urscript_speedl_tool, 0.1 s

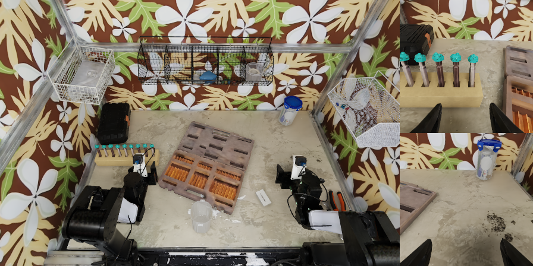R 364 791 453, 4 31 95, 100 -3 -3, 84. L -225 800 474, 0 27 96, 100 -4 1, 56. Camera 885, 0 78 63, 100 0 0

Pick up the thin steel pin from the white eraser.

speedl(in_tool([0.001, -0.079, -0.103, 0.22, -0.55, -0.23]), a=5) # right
rq_move(102) # right
speedl(in_tool([-0.032, 0.039, 0.043, -0.01, -0.09, 0.07]), a=5) # left
rq_move(185) # left
